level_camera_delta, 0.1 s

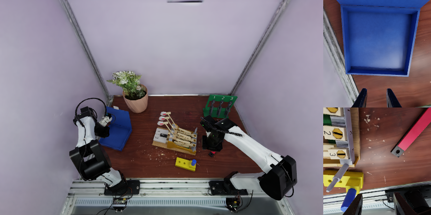R 264 746 304, -1 100 0, 98 1 -18, 42. L -369 742 401, 6 98 19, 95 0 -30, 24. Camera 884, -1 77 64, 100 1 0

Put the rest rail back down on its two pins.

R558532548505536501508 L500500500500500500500
